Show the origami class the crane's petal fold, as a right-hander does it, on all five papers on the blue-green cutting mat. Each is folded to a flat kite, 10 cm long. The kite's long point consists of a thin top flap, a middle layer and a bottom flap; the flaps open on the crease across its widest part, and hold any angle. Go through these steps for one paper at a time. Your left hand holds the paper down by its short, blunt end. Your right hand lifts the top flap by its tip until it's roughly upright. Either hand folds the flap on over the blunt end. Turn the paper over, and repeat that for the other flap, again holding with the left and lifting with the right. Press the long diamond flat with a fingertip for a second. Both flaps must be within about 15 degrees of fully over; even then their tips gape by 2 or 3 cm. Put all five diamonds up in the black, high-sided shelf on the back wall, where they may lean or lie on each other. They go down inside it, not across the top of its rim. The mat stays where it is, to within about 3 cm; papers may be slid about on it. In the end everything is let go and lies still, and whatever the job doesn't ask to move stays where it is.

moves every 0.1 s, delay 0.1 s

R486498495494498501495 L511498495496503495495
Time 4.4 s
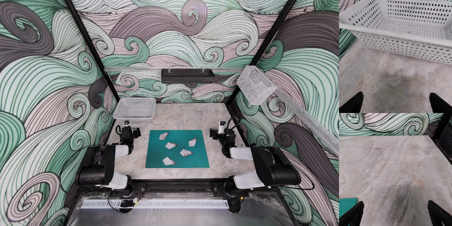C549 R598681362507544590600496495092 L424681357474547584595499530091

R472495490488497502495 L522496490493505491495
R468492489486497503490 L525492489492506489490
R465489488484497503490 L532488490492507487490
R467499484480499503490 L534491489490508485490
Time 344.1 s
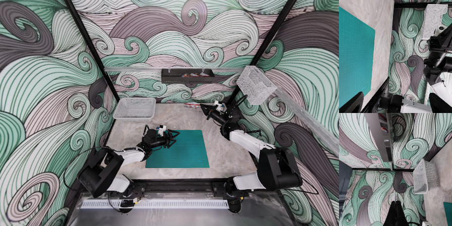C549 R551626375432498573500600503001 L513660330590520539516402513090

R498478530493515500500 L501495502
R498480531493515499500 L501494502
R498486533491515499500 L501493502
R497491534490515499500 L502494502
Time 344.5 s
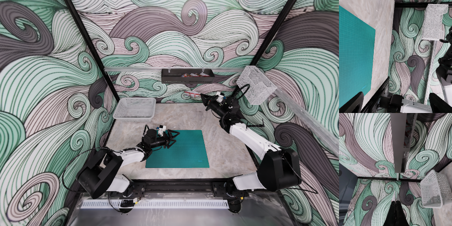C549 R549610383442495581499600506001 L513660330590521538517402514090

R496493534489515499500 L502494503
R496495532490514499500 L502495503
R498503525490511498500 L502495503
R499508522491510498500 L502494503
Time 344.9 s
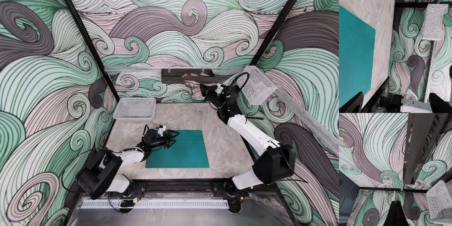C549 R547598391453495588499600505001 L513660330590521538517402514090

R499511520490508498500 L502495503
R496509519491507498500 L502495503
R496508517492506498500 L501497502
R496510514493505499500
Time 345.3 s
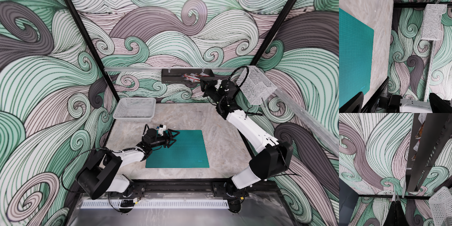C549 R547593395460497591500600503001 L513659330590520539516402513090

R496513514493504499500
R495516514493504499500
R495515514493503498500
R494514513494503499500
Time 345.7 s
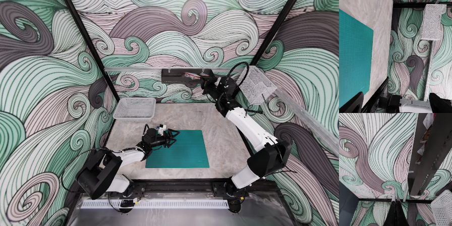C549 R547590397463498593500600503001 L513659331590520539516402513090

R494512512494503499500
R495515510494502499500
R495518510494501499500
R496520509494501498500
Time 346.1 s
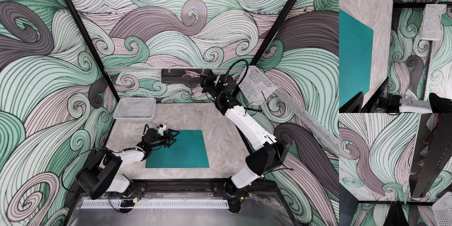C549 R546588398466498594500600502001 L513659331590520539516402513090

R495520509494501499500
R495519509494500499500
R495518509495500499500
R495517507495500499500
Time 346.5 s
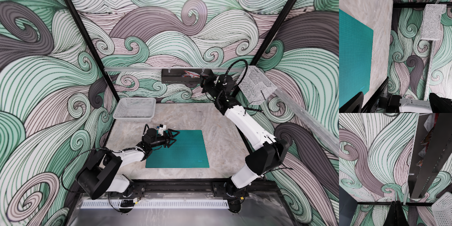C549 R546590398466499594500600501001 L513659331590520539516402513090

R497512504497500499500
R498504501
hold
hold
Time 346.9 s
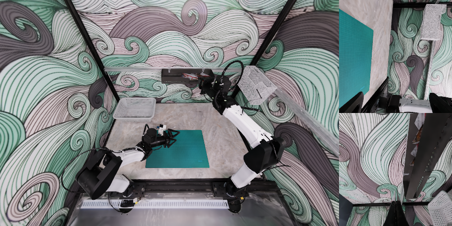C549 R545594400466504594501600497001 L513659331590520539516402513090

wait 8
R495499514502500498500
R491499528503500496500
R487502539504500494500
R485509543503500493500
R485512543503500492500
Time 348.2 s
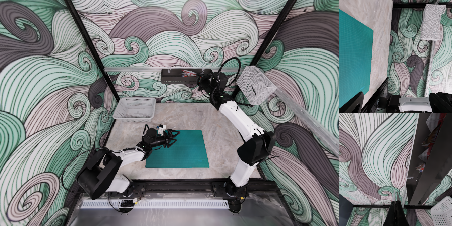C549 R542592409466500594503600501001 L513658331590520539516402513090

R486510540503500492500
R490508526502500493500
R491510522501500493500
R492510520500500493500
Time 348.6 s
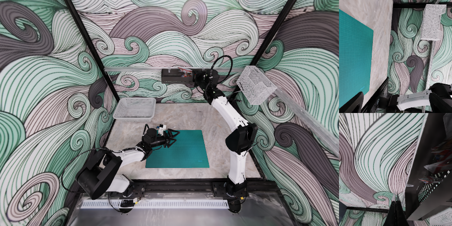C549 R538594421466497594507600505001 L513658331590520539516402513090

R492509522501500494500
R492515520499500494500
R493520518497500494500
R494519515497500494500
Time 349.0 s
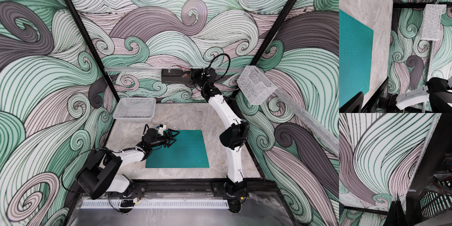C549 R536593427466494594510599510001 L513658331590520539516402513090

R495516512497500495500
R495515511497500495500
R496514509497500496500
R497518508498500493500
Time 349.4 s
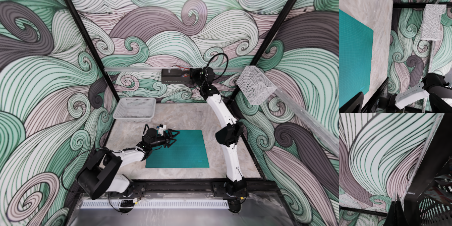C549 R535593430466494594512599511001 L513658331590520539516402513090

R497523507498500489500
R497523507499500490500
R497521506505502473500
R497516505511503457500
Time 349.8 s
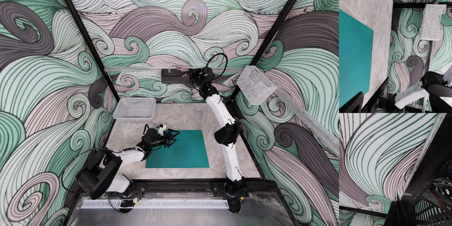C549 R535596431467496594520597511001 L513658331590520539516402513090

R498507502518503443500
R499504502521503436500
R499505502516503452500
R499505502510502469500
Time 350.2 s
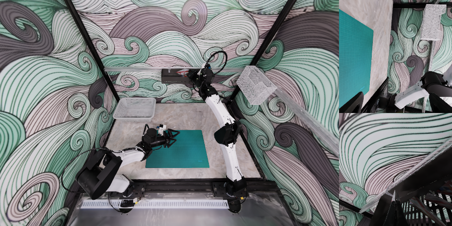C549 R537598432467498594562575524001 L513658331590520539516402513090

R499506502504501483500
R499507502502500491500
R498507502500500495500
R498507502499500497500
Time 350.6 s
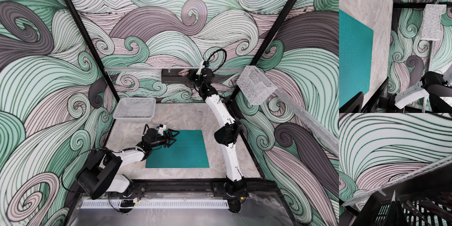C549 R537598432467497595575560528001 L513658331590520539516402513090

R499507502
R499507502
R499507502
R499506502
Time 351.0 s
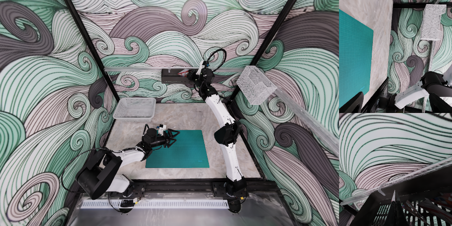C549 R537598432467497595576559528001 L513658331590520539516402513090

R499506502
R499504501
hold
R500498499
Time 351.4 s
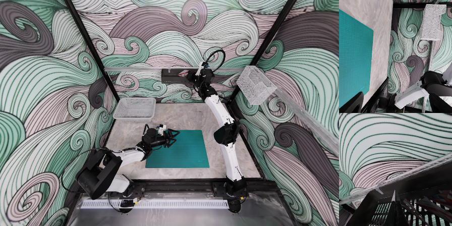C549 R537600433467499595576559527001 L513659331590520539516402513090

R500498499
R500497499
R500498499
R500497499
hold
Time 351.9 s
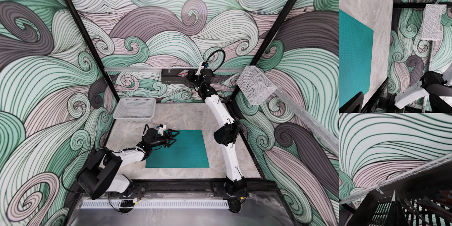C549 R537600433467499595576559527001 L513659331590520539516402513090

hold
R501498500
hold
R501499500501500500516
R501499500501500500516
R501499500501500500511
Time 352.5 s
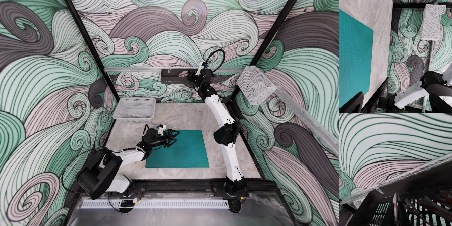C549 R537599433467498594576559528011 L513659331590520539516402513090

R502503501
R502503501
R502503501
R507501487
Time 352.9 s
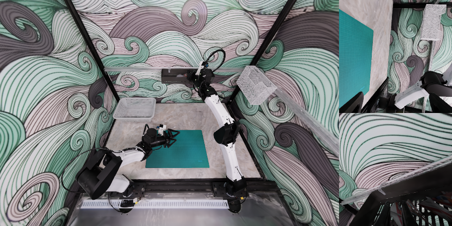C549 R536598433467497594575559528016 L513659331590520539516402513090

R511499472
R509499473
R510490470
R512481467504500501500
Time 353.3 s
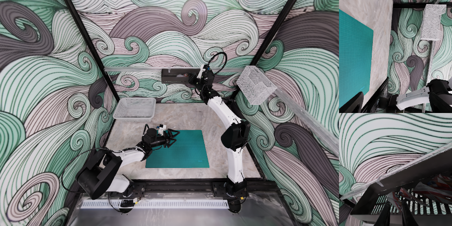C549 R538602426467502594576559526016 L513659331590520539516402513090

R510480470504500501500
R512474465505500501540
R513467463508500502540
R514469459507500502540
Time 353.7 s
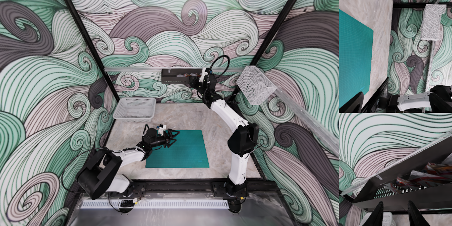C549 R541605418467506594577559524045 L513659331590520539516402513090

R511463468509500502536
R510461472510500503527
R509468476508500502509
R509476477506500501500
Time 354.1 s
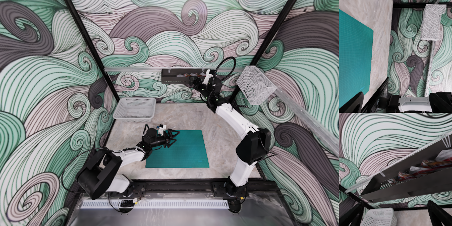C549 R544602409467504594577559525091 L513659331590520539516402513090

R508476479506500501500
R507475480507500502500
R507474482507500502500
R507474483507500502500
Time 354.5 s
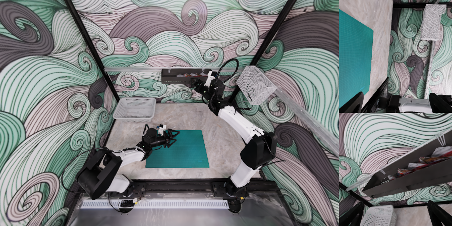C549 R546602405467504594577559524091 L513659331590520539516402513090

R506474484507500502500
R506474484506500501500
R506475486506500501500
R505476488506500501500
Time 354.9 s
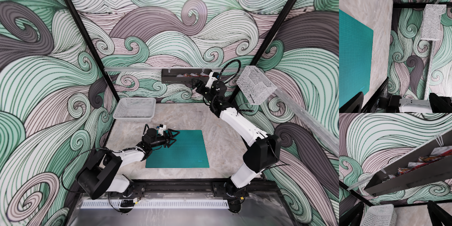C549 R547601402467503594577559525091 L513659331590520539516402513090

R504479490505500501500
R504480492505500501500
R504480493505500501500
R504480493505500501500
R503480493505500501500
R503481493505500501500
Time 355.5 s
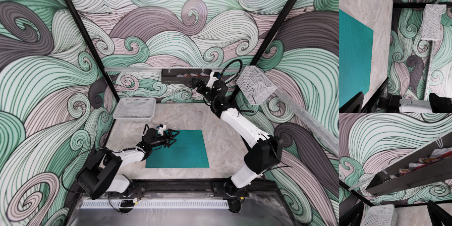C549 R547600401467502594576559526091 L513659331590520539516402513090

R503484495504500501500
R502490498
R501497500
hold
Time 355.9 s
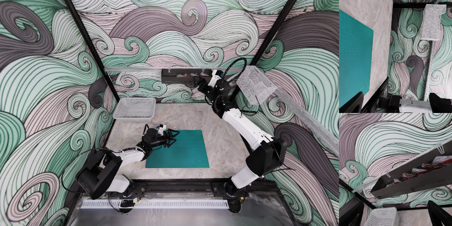C549 R548595399467498594576559528091 L513659331590520539516402513090

hold
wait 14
R499501501
R499502501
R499502501
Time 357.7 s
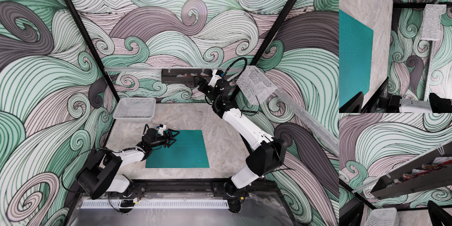C549 R548595399467498594576559528091 L513658331590520539516402513090

R499503501
R499503501
R499503501
R499503501
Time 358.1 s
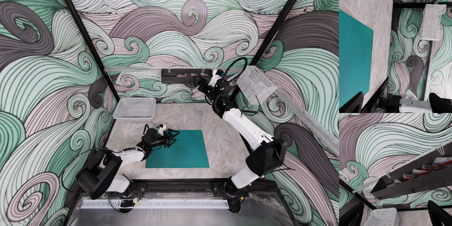C549 R548595399467498594576559528091 L513658331590520539516402513090

done
